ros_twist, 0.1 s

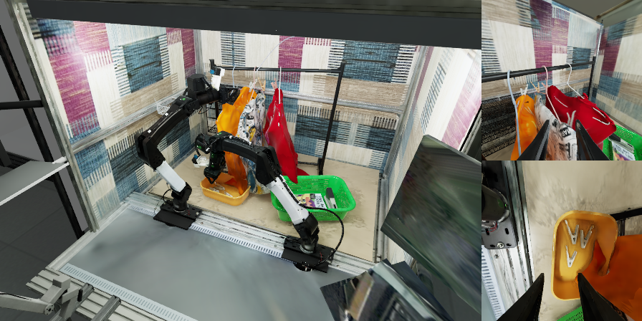R 133 191 140, 17 21 -96, 98 -3 17, 45. L 300 159 526, 85 -52 4, -52 -85 0, 34. Camera -884 -374 969, 78 33 -53, 39 -92 0

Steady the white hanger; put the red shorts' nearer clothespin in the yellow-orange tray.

right_twist: {linear: {x: 0.005, y: 0.001, z: 0.000}, angular: {x: 0.00, y: 0.00, z: 0.00}}
right_gripper: {position: 0.045}
left_twist: {linear: {x: 0.000, y: 0.000, z: 0.000}, angular: {x: 0.00, y: 0.00, z: 0.00}}
left_gripper: {position: 0.035}
